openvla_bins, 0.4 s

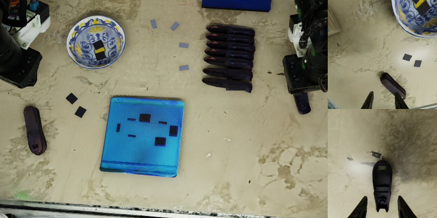R 272 -46 867, 4 31 95, 99 -16 1, 44. L -260 -60 822, 4 30 95, 90 40 -17, 28. Camera 860, -4 -31 -95

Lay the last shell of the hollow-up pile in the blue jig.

128 131 136 128 128 128 122 128 128 128 128 128 128 77
